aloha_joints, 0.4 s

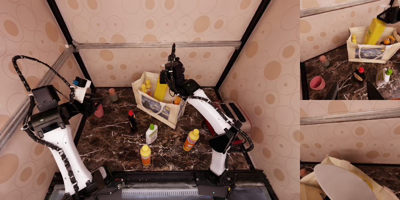R joints 43 110 125 -37 30 17, 472 -38 402, 93 12 -34, 9 -99 -10, 35. L joints 29 68 103 -77 53 35, 255 295 435, 78 -47 -41, -51 -86 0, 47. Camera -129 60 881, 64 -1 -77, -1 -100 0
[0.500, 1.179, 1.798, -1.345, 0.921, 0.614, 0.50, 0.757, 1.916, 2.183, -0.654, 0.516, 0.295, 0.37]

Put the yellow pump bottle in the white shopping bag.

[0.500, 1.179, 1.798, -1.345, 0.921, 0.614, 0.50, 0.775, 2.101, 2.205, -0.523, 0.608, 0.350, 0.00]
